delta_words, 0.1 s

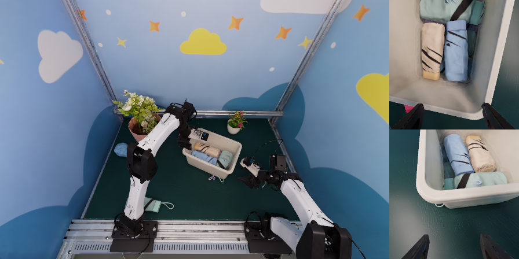R 255 758 367, -64 65 41, 55 1 84, 60. L -4 691 515, 33 94 3, -31 14 -94, 73. Camera 882, 1 75 66, 100 -1 0

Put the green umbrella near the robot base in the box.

R right 0 open 1 L left 27 up 12 near 33 tipnear 4 ccw 1 tipright 3 open 1
